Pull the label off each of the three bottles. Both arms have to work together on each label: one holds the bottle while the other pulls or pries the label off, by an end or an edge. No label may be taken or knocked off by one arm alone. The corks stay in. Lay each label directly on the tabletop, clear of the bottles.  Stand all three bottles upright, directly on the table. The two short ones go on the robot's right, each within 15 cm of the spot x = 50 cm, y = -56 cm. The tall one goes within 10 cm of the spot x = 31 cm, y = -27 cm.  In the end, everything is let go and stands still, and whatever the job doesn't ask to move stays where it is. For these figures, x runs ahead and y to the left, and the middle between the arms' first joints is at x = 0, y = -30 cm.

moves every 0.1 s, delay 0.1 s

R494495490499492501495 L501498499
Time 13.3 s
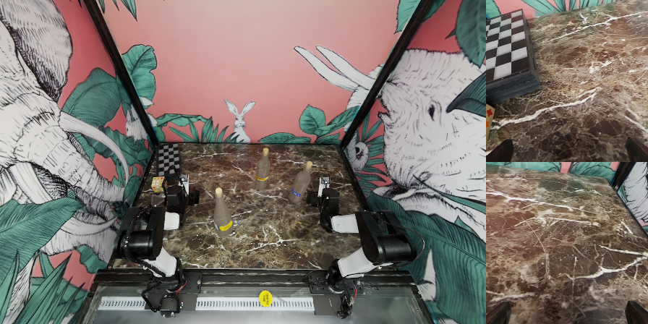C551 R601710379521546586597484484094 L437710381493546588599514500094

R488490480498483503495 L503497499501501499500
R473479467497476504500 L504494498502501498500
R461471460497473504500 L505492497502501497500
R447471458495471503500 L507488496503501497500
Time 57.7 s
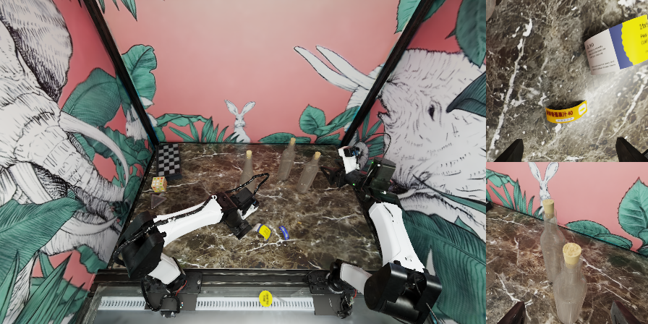C551 R590654375454535581587502549069 L502704331517598514564500423077

R498492496 L498491497
R499488499503499499500 L501490500
R500487500504499499500 L502490501
R500487501504500499500 L503490502502500498500
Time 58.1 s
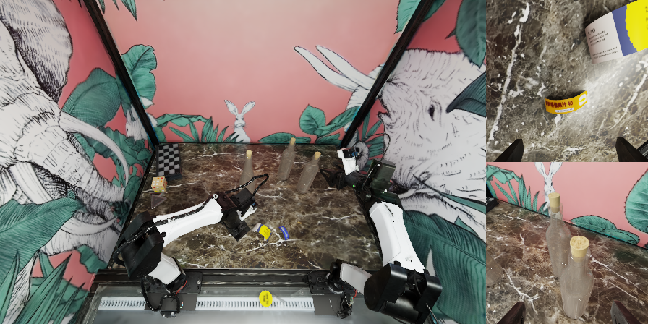C551 R589655373452537579586505550069 L500704330514598512564500423077

R500490500503500499500 L503491502502500498500
R501493500 L502495501
R501496500
R500497500
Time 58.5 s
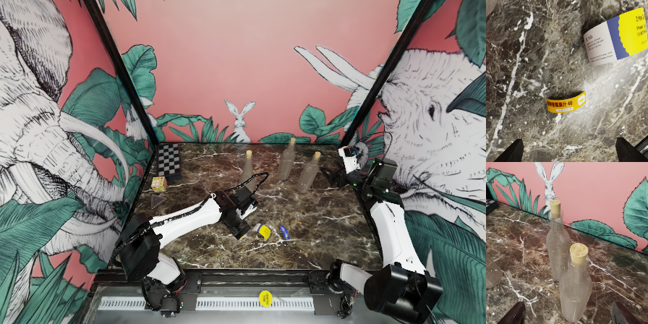C551 R589653373451535580586503551069 L500701330516598513564500423077

hold
hold
hold
hold
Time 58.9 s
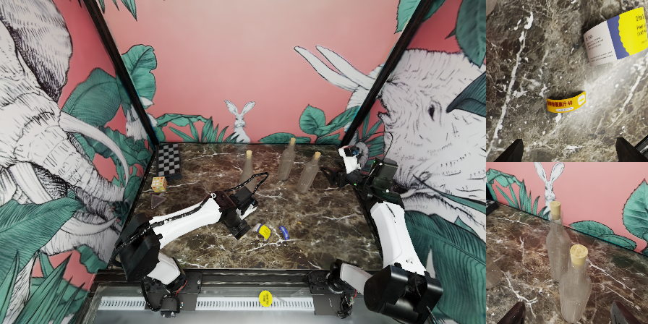C551 R589653373452535580586502551069 L500701330516598513564500423077

hold
hold
hold
hold
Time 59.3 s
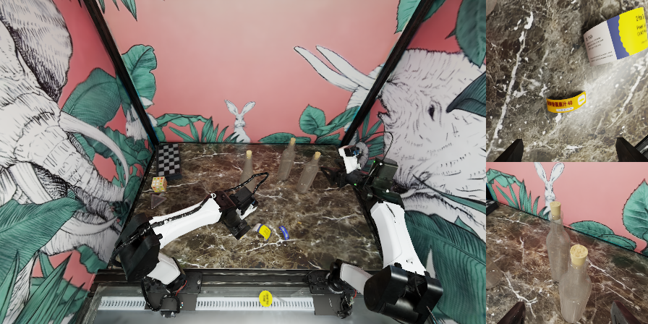C551 R589652373452535580586502551069 L500701330516598513564500423077

hold
hold
hold
hold
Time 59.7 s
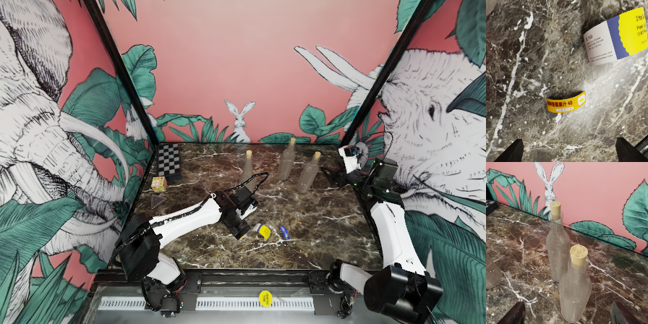C551 R589652373452535580586502551069 L500701330516598513564500423077

done
